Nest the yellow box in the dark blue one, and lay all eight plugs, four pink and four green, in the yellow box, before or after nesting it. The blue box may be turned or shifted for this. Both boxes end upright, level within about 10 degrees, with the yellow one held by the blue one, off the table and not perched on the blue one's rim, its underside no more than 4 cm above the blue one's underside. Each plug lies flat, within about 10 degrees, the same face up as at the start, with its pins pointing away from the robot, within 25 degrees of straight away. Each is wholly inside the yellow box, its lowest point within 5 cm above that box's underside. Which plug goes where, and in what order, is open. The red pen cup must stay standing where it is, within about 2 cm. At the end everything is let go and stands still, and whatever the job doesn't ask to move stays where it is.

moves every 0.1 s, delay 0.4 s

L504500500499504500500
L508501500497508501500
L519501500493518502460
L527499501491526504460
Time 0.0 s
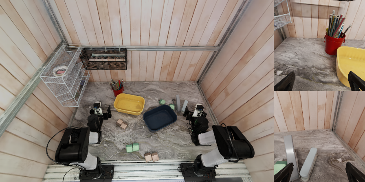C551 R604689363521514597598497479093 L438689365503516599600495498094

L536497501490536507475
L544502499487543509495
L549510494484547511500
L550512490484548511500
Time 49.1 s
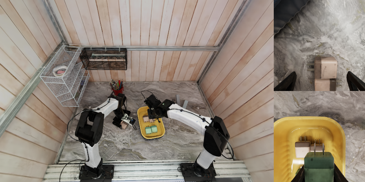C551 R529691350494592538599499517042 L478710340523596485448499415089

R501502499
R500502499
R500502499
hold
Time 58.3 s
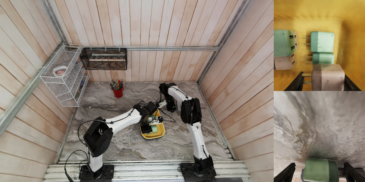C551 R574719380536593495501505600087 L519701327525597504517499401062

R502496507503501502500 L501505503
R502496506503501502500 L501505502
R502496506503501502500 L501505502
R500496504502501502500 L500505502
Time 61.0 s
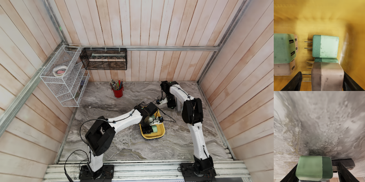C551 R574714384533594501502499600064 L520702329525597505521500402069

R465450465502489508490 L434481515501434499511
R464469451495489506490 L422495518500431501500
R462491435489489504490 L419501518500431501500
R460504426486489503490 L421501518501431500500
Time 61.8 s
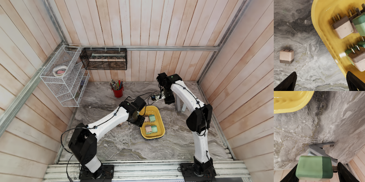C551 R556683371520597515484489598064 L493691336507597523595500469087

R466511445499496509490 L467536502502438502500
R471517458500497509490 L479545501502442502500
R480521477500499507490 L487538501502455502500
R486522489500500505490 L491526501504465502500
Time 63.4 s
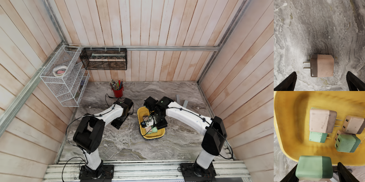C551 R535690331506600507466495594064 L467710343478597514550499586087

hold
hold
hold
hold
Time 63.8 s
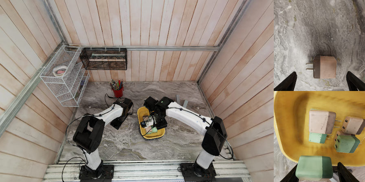C551 R534690331506600507467495594064 L465710343477596513550500587087

hold
R500504500 L500501500
R500509499500501499490 L500504500
R500517499501501498490 L500511500
R499524499 L500517501
R498527502502502498490 L501519503
R497527505503502499490 L502520505
R494522509504502499490 L503518506
R493520509503501499490 L502516505
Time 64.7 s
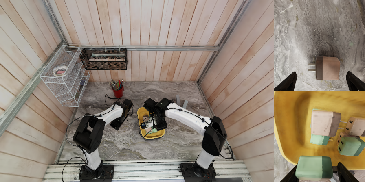C551 R535693329507600506467497594064 L465712341476596512550502587087

R493516509502501498490 L502512504
R494515508 L502509504
R497513506501501497490 L501508503
R498510505 L501508502
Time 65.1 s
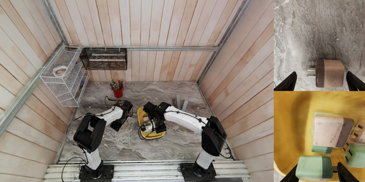C551 R534699328506600507468495595064 L465715341477596513550500587087

R499507505 L501508502
R501507505 L500507501
R501507504500500497490 L500504501
R501507504500500497490
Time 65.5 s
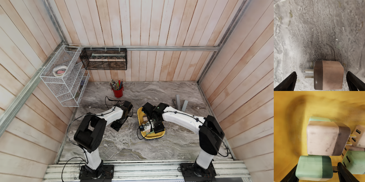C551 R532701329506600508468494595064 L465716342477596514550499587087

R501507504
R500504504
R499501503
R499498503
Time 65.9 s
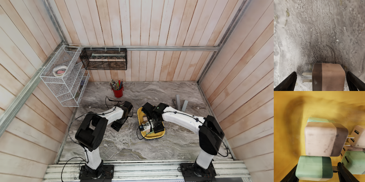C551 R532701330506599508468494595064 L465718342477596513550500587087

R499498502
R499498502
R499499501
hold
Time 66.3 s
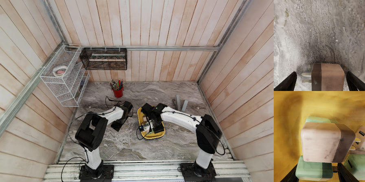C551 R533703330509599508468495595064 L465718343477596514550500587087

hold
hold
R500500500500500500514 L501500499500499500460
R500500500500500500508 L500500499500499500460
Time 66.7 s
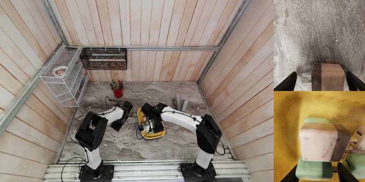C551 R532703330508599509468494595064 L465718342477596514550500587087

R500500500500500500506 L500500500500499500460
L500500499500499500460
L500500499500499500460
L500500500500500500460
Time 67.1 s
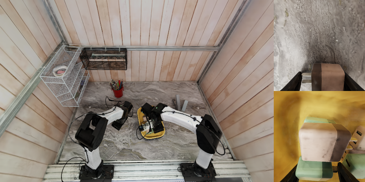C551 R532703330508599509468494595069 L465718342477596514550500587065

R500495500 L500495500
R500491500 L500491500
R504478500 L500475500500508500490
R509468498 L501460500500516500490
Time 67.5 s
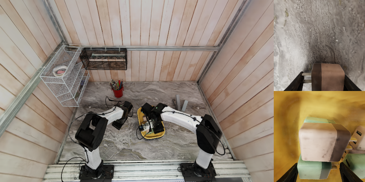C551 R532703330508599509468494595072 L465718342477596514550500587062

R524460496 L502438503501532499490
R538456495 L504422507503544498490
R559459494 L508420507503556499490
R571463494 L513427504502564500490
R579472492498497498500 L528446503500570501490
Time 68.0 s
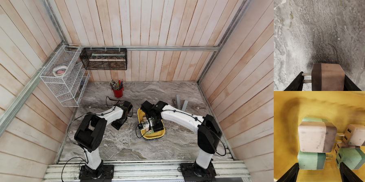C551 R531698332507599509468493595072 L465714341477597512557503582062

R581480488497496497500 L541460504499572502490
R573486488496494497500 L558473507500573501490
R564488488496493497500 L572482509501574500490
R546491488496492498500 L578490510502574499490
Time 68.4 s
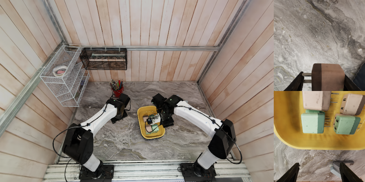C551 R547685334506599511472491596072 L467692343489596524589499546062

R532495488496492499500 L579492511502573498490
R516499487496493499500 L575491511503571497490
R507502487496494500500 L573490511503570496490
R503502487497496500500 L560496506503564495490
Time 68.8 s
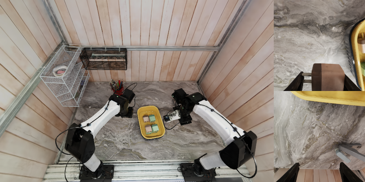C551 R571679335508599512474491596072 L483686345504597523598501479062

R502502488497498500500 L548502502502558495490
R502502488 L530505497502546496490
R502501489 L521504497502536496490
R502501490 L515498497503524495490
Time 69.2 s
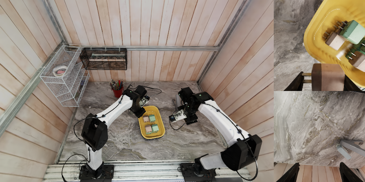C551 R576677335509599511470492595072 L502687349516597515570500428062

R501500494 L514492500503515494490
R500501497 L513490501504509494490
L513489502503506494490
L512490502503505495490
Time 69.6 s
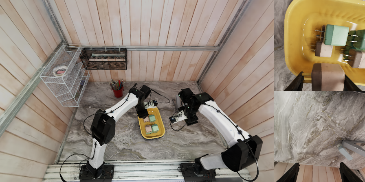C551 R577678333509599510469494595072 L511692349521598504528498404062

L512490502503504495490
L511490503503503495490
L509492502502502496490
L506494503502501497490
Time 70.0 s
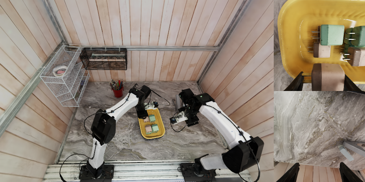C551 R577678332509599509468494595072 L512692349522598502521498402062

L503496502
L501498501
hold
hold
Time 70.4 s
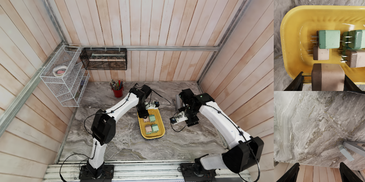C551 R577678332509599509468494595072 L514690349525597503518498402062

hold
hold
L499504500
L499508500
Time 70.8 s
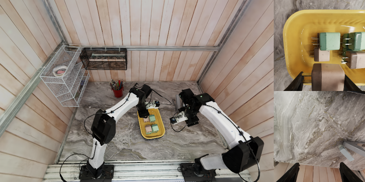C551 R577678332509599509468494595072 L515690349527596504517499401062

L498518499
L496527497
L497531497
L500528500502499500490
L504520503503499499490
L505516503503499499490
L505510504
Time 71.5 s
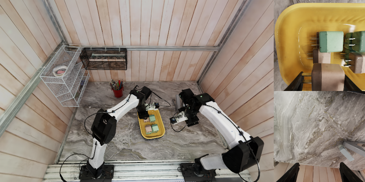C551 R577678332509599509468494595072 L514696349526597503517498401062

L503510503
L501509501
L498509500499498502490
L497510500498498502490
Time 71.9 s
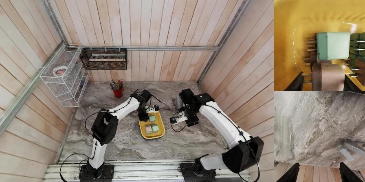C551 R577678332509599509468494595072 L515701349527596504516499401062

L496510500498498502490
L496510500498498502490
L496510500498498502490
L496510499498498502490
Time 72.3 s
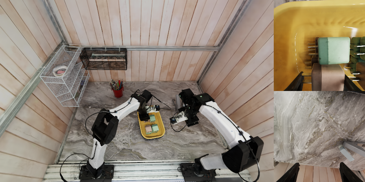C551 R577678332509599509468495595072 L517701350529596506516501401062

L496509499498498502490
L496507499498498502490
L497504500
L498502500
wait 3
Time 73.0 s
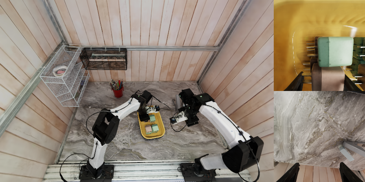C551 R577678332509599509468494595072 L517703349528596505517500401062

L499499499500500501514
L499500499500500501508
L499499499500500501506
hold
hold
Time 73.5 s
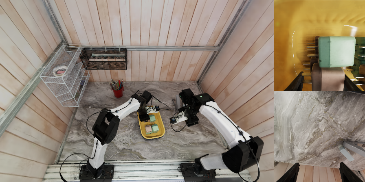C551 R577678332509599509468494595072 L517704349527596505517500402062

hold
hold
L501493501
L501487501
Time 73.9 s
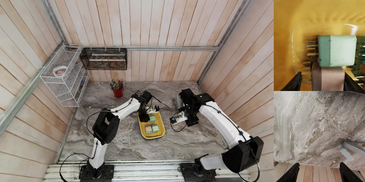C551 R577678332509599509468494595072 L516704349526596505518500402069

L496470500
L492455499
L482445496
L473437493
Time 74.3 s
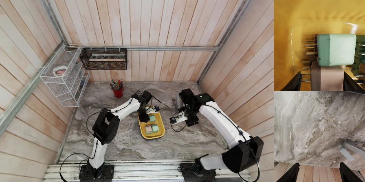C551 R577678332509599509468494595072 L516704349525597504518499402069

L470443492502501498500
L473454492502502497500
L483472492502503498500
L492483493501504498500
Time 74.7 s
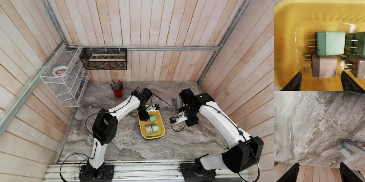C551 R577678332509599509468494595072 L514695348524597503518498402069

L498489495501504498500
L500490496501503498500
L500489497502502497500
L501489498502502497500
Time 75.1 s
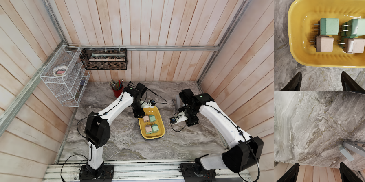C551 R577678332509599509468494595072 L506684347525597505520500402069

L501489498502502497500
L501492499501502497500
L500496499
hold
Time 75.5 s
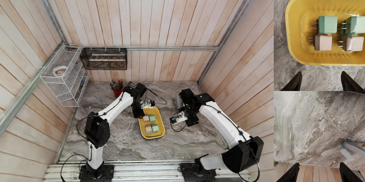C551 R577678332509599509468494595072 L506684347524597504519499402069

hold
hold
hold
hold
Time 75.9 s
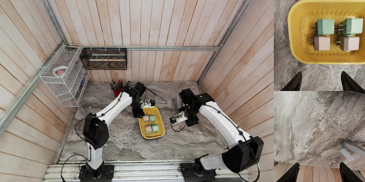C551 R577678332509599509468494595072 L506682346527596505517500401069

hold
hold
hold
hold
